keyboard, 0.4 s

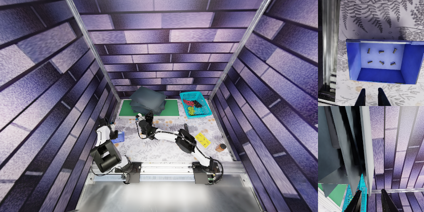R -80 699 484, 20 3 98, 10 -99 1, 29. L -409 830 310, -11 99 9, 97 9 21, 18. Camera 920, -1 78 63, 100 2 0

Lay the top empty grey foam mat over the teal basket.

R> a20 w16 l2 x1 L> s1 x1
